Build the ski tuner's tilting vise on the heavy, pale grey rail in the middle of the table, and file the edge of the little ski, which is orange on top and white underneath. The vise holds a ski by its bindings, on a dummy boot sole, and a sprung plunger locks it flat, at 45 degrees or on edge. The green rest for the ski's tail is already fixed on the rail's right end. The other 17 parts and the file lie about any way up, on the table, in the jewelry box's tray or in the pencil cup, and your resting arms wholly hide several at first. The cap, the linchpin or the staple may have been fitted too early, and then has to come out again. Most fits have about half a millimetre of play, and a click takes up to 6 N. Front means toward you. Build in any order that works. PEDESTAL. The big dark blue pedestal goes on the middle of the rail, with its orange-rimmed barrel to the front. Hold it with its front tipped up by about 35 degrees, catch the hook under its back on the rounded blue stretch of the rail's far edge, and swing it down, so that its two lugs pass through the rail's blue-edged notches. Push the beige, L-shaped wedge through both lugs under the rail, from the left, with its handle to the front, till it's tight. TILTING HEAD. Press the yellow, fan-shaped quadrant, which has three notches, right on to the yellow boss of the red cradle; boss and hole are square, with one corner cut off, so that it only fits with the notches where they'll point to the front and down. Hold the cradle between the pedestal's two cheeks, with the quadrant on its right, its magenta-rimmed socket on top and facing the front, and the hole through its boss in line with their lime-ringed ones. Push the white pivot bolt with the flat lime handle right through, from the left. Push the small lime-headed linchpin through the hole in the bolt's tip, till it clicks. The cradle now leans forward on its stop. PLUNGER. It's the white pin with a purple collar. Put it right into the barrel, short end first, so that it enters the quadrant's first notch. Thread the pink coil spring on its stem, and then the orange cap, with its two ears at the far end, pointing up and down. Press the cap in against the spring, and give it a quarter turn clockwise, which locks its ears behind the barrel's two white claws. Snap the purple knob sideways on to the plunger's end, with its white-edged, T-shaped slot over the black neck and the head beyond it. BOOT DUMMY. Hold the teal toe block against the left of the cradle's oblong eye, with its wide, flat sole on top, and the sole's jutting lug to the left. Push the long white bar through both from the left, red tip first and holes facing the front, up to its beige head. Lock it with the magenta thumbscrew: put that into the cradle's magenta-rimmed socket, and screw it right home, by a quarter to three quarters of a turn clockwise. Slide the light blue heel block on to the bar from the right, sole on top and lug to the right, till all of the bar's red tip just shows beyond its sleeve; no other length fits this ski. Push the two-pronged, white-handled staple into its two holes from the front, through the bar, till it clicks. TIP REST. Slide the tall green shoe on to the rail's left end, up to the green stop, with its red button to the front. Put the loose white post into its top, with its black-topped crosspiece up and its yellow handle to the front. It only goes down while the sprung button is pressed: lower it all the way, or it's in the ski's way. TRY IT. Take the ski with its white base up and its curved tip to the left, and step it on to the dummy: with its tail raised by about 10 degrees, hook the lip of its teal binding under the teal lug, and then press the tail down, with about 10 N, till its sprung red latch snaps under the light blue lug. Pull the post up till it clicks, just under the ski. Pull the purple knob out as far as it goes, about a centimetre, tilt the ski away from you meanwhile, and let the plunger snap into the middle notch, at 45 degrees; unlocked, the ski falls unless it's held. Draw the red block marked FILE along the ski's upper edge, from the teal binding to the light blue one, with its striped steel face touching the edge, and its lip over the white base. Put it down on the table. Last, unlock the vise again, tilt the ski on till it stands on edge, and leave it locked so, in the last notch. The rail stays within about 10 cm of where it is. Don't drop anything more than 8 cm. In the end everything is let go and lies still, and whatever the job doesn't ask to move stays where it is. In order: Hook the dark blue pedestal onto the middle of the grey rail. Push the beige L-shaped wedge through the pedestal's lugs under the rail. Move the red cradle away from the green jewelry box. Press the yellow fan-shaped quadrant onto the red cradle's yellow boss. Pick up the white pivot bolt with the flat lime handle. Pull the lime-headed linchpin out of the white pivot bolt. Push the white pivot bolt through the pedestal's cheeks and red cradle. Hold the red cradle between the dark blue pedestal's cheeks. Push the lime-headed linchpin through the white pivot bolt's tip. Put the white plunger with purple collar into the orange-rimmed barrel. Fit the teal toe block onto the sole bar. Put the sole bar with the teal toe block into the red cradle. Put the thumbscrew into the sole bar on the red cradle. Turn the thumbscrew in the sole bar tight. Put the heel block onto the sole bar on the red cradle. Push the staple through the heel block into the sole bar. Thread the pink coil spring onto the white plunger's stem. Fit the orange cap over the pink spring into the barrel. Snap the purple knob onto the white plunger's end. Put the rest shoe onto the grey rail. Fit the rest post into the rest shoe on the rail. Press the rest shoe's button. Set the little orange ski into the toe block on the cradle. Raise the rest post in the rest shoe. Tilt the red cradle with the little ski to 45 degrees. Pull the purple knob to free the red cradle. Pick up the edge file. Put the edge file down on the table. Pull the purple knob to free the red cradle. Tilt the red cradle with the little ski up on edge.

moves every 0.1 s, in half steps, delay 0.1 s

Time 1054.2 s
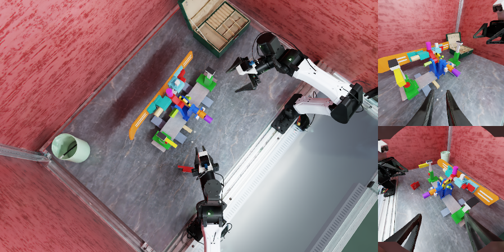C578 R539770352416541464460498592077 L506781291477521595597499523000

L477584545488518524500
L481570544494522525500
L484556543500524527500
L484548543503524528500
L482544543505526529500
